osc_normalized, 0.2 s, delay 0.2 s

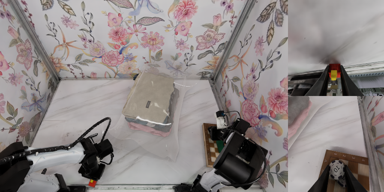R 308 -444 49, 69 10 -72, 7 -100 -6, 38. L 71 175 20, -20 7 -98, -26 -97 -1, 27. Camera -133 -67 876, 64 0 -77, 0 -100 -1

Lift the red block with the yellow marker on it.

[-0.027, -0.005, -0.019, 0.000, 0.003, -0.016, 0.42, 0.000, 0.000, 0.000, 0.000, 0.000, 0.000, 0.60]
